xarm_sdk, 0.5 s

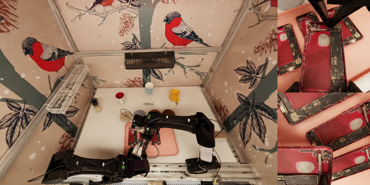R 187 20 87, 4 5 -100, 86 -51 1, 0. L 102 83 79, 62 -35 -70, -50 -87 -1, 66. Camera -104 80 863, 67 -4 -74, -11 -99 -4
right.set_servo_cartesian([187.0, 19.8, 87.2, 179.7, -3.5, 59.1])
right.set_gripper_position(0)
left.set_servo_cartesian([102.3, 83.4, 79.2, -179.2, -45.4, -30.4])
left.set_gripper_position(605)

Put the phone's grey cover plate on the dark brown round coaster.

right.set_servo_cartesian([186.9, 19.8, 92.0, 179.7, -4.4, 59.1])
left.set_servo_cartesian([103.1, 83.5, 79.9, -179.1, -45.7, -30.4])
left.set_gripper_position(233)
